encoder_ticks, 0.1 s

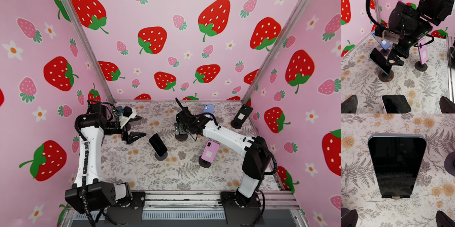R joints 46 105 90 -45 20 30, 359 -21 178, 56 9 -82, 17 -99 0, 95. L joints 14 76 85 -86 68 75, 246 208 355, 31 -88 -35, -94 -33 1, 95. Camera -114 70 888, 63 0 -77, 0 -100 0
2569,3244,3070,1534,2273,2391,95,2207,2907,3011,1075,2827,2905,95

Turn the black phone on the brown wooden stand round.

2561,3255,3080,1553,2267,2381,96,2207,2907,3011,1075,2827,2905,96
